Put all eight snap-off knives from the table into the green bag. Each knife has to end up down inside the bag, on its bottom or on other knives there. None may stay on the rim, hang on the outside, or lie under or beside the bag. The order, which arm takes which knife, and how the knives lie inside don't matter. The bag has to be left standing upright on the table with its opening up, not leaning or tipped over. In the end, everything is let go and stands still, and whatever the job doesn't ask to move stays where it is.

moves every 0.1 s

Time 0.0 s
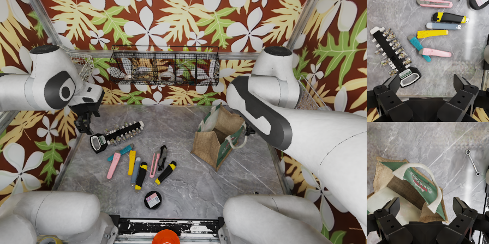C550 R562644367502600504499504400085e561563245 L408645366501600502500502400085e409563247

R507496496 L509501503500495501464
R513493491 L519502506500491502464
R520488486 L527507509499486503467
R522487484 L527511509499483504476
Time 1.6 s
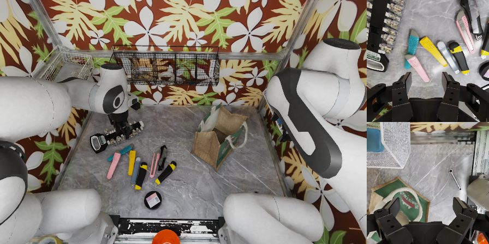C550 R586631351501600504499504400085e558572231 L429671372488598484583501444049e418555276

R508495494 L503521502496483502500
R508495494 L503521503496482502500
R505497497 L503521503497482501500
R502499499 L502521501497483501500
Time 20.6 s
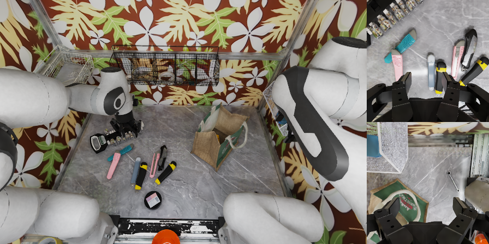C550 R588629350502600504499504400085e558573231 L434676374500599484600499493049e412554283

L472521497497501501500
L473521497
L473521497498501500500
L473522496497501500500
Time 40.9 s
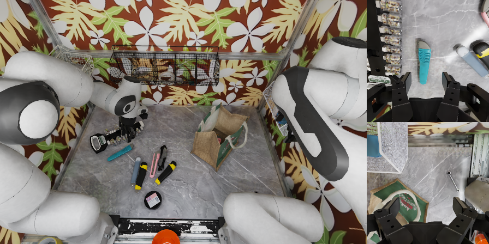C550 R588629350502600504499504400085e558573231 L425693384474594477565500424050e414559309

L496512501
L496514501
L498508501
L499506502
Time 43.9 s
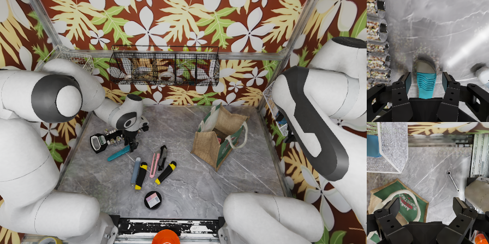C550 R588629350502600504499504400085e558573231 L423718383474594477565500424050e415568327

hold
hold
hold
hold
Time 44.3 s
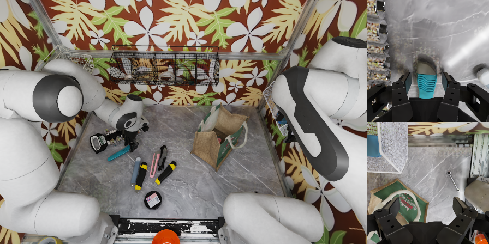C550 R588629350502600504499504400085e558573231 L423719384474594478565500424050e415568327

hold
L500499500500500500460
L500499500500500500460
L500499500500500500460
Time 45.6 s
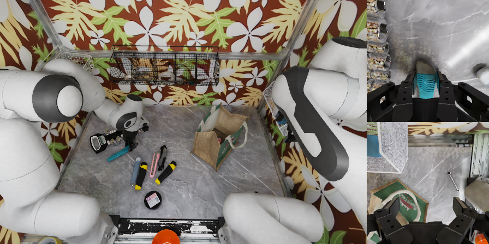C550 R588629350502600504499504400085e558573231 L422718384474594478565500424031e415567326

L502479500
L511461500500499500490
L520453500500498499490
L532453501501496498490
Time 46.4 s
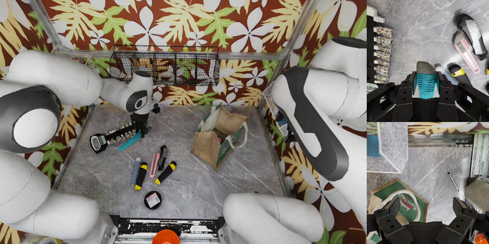C550 R588629350502600504499504400085e558573231 L446685386483597482575501434031e417558306

L544465503504491496490
L544466503504491497490
L545467503504491497490
L547468504505490497490
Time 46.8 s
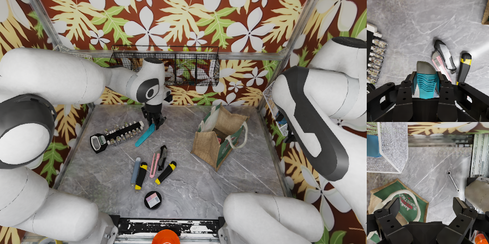C550 R588629350502600504499504400085e558573231 L466671387490599487583501445031e419557301

L546469503506489497490
L541472503505491497490
L535476502504493498490
L530481503503493498490
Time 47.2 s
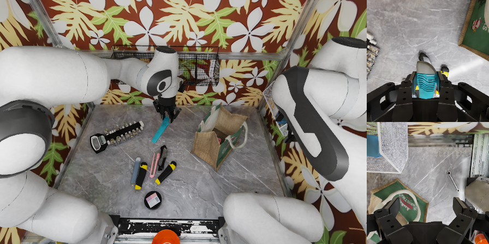C550 R588629350502600504499504400085e558573231 L482659388496600494590501456031e420557299

L530483503503493499490
L529484503503494499490
L529483504504494499490
L530483504504494499490
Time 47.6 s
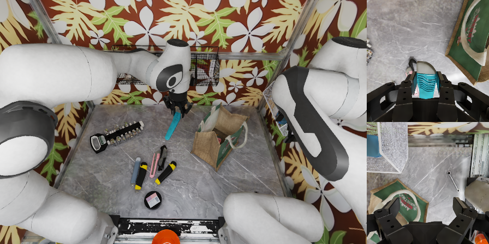C550 R588629350502600504499504400085e558573231 L495652389499600499594501465031e422557300

L530484503503494499490
L530485504503494500490
L530484504504494500490
L531484504504494500490
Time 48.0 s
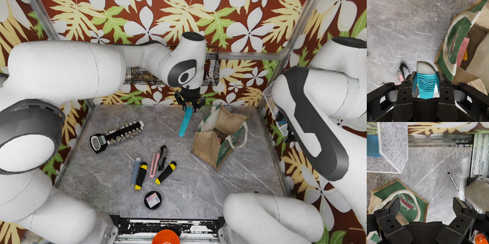C550 R588629350502600504499504400085e558573231 L508645390500600505596501474031e425559303

L531485503503494500490
L530486505503495500490
L531486505503495500490
L531486504503495500490
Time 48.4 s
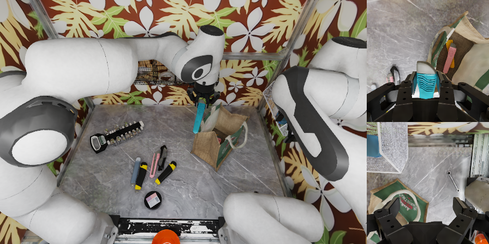C550 R588629350502600504499504400085e558573231 L521639391500600510598502482031e430562308

L532487504503495500490
L532488504502495500490
L532489504502496500490
L528491505502497500490
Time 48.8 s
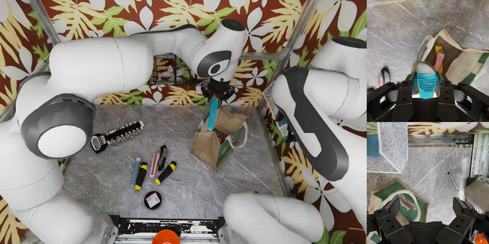C550 R588629350502600504499504400085e558573231 L535634392500599513599501488031e436566314

L524493504502497501490
L512497503
L508497503
L507497503500499500490
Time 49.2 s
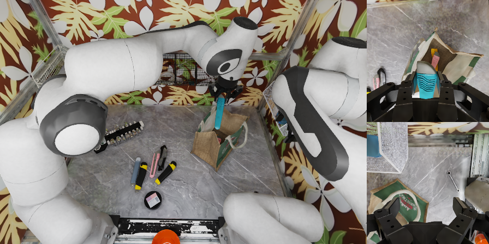C550 R588629350502600504499504400085e558573231 L540633393499599515599502490031e441569317

L511497502501499500490
L513499502
L510499503
L508498504500499500490
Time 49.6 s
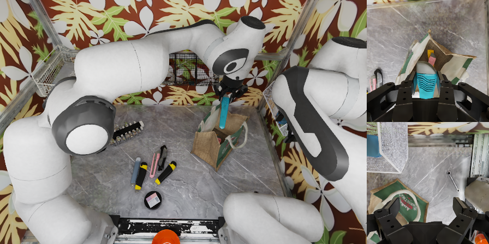C550 R588629350502600504499504400085e558573231 L545632393499599516600502490031e444572319

L507498502
L507499501
L507500502
L507500503
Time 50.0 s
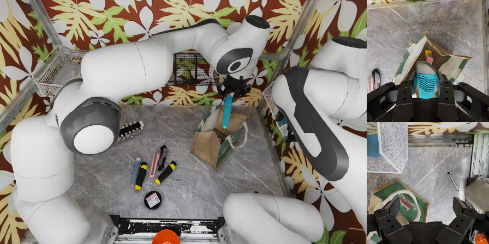C550 R588629350502600504499504400085e558573231 L548632393499599516600502491031e446574320

L505500502
L501499502
L499499502
L499500502
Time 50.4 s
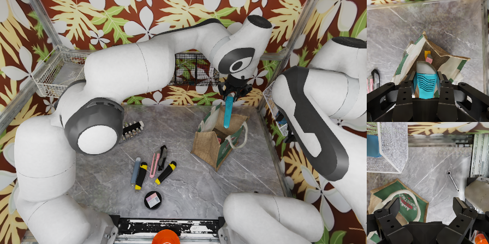C550 R588629350502600504499504400085e558573231 L549632393499599516600502491031e447575320

hold
hold
L499509501501499500490
L499518502503499500490
L500529501504500499490
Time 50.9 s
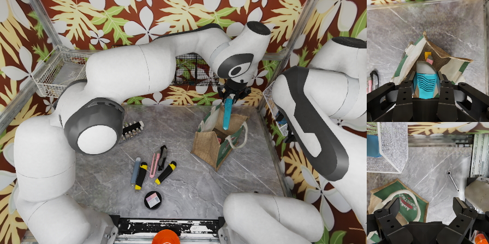C550 R588629350502600504499504400085e558573231 L549637394499598518600503492031e447575320

L499532500504500499490
L498532500
L499532500
L500532501
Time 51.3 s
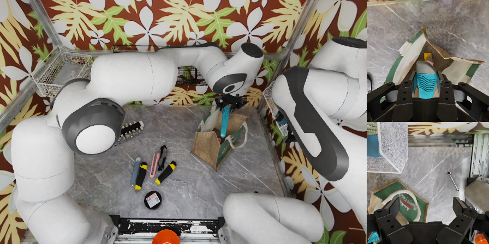C550 R588629350502600504499504400085e558573231 L549651394499598520600503492031e446574320

L500532501
L500532501
L500532500
L501532500
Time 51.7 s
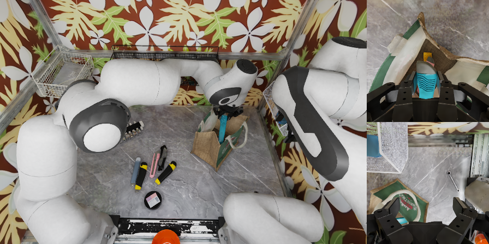C550 R588629350502600504499504400085e558573231 L549664394499598520600503492031e448576322

L501533501
L501532501
L500532501
L500532500
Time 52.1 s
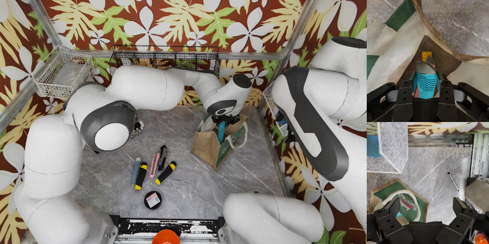C550 R588629350502600504499504400085e558573231 L549678394499598520600503492031e450580325

L500531500
L501518501
L501511501
L500509501
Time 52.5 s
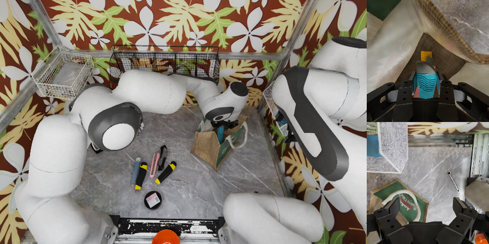C550 R588629350502600504499504400085e558573231 L549686394499598520600502492031e452582327

L500513500
L501514500
L500511501
L500510500
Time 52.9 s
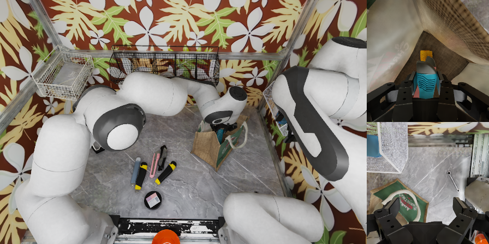C550 R588629350502600504499504400085e558573231 L549691394499598520600503492031e453584328

L500511500
L500509500
L500507501
L500506500
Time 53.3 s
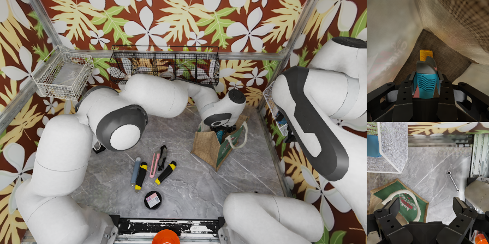C550 R588629350502600504499504400085e558573231 L549695394499598520600503492031e454586328

L501507500
L501508500
L500505501
L500501501500500500514
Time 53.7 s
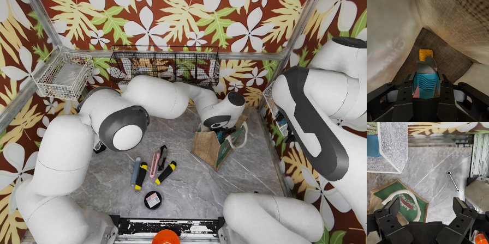C550 R588629350502600504499504400085e558573231 L549697394499598520600502492031e454587329

L500498500500500500511
L500499500500500500511
L500499499500500500505
hold
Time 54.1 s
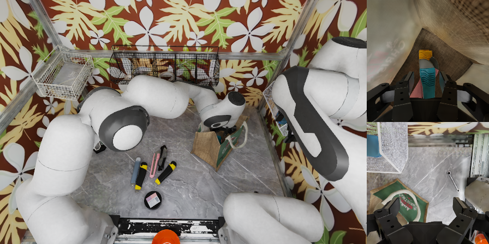C550 R588629350502600504499504400085e558573231 L549697394499598521600502492042e454586329

hold
hold
hold
hold
L500489500
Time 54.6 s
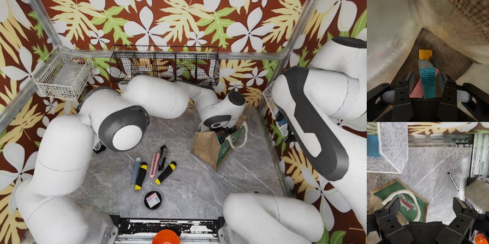C550 R588629350502600504499504400085e558573231 L549696394499598521600502492041e454586328

L500479500
L499460500
L500451499
L500450500
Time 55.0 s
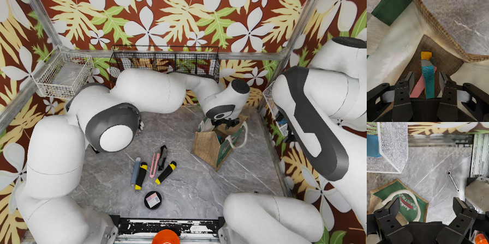C550 R588629350502600504499504400085e558573231 L549679394499598521600502492041e451580324

L500457500
L498456499
L497450499
L488449493499501500500
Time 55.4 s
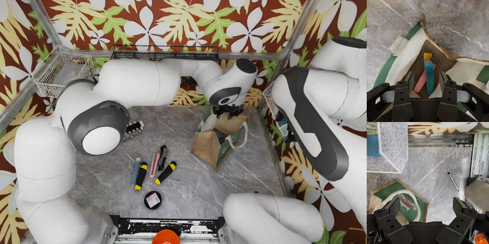C550 R588629350502600504499504400085e558573231 L548658393500598521600502492041e446574319

L480458488497502500500
L473477485496503500500
L471487485496504500500
L471496483495504500500
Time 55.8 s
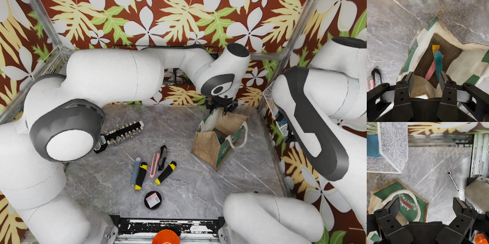C550 R588629350502600504499504400085e558573231 L537648387500599515599502487041e438566312

L471497482495504500500
L471500483495505500513
L471502483495505500513
L471505483495505500510
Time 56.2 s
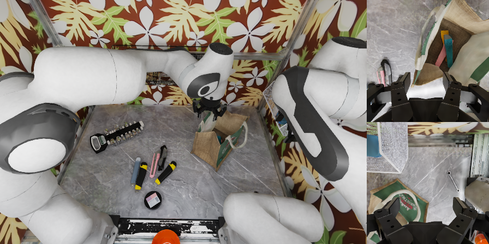C550 R588629350502600504499504400085e558573231 L524648380499600508598502480053e430560304

L471506484495505500500
L472508483495505500500
L472510484495505500500
L473512485495505501500
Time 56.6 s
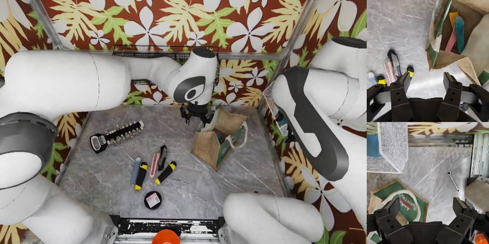C550 R588629350502600504499504400085e558573231 L512652373498600500596501473054e425557297

L473513485494506501500
L475516485494506501500
L475517486495505501500
L477520487495505501500
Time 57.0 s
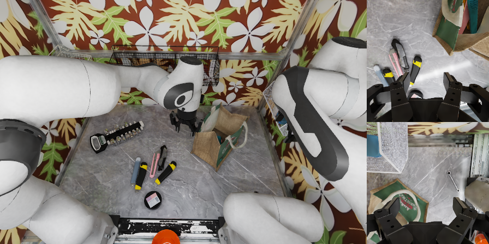C550 R588629350502600504499504400085e558573231 L501659366496600491594501465054e422556293

L479522488495505501500
L481525491495505502500
L483527491495505502500
L487529493495505501500
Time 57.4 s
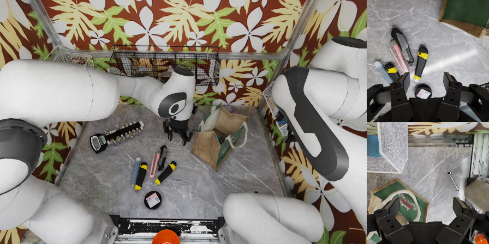C550 R588629350502600504499504400085e558573231 L492669361492598484591501458054e422556294

L488531494495505501500
L490532496496504501500
L492533497497504502500
L494533499497504502500
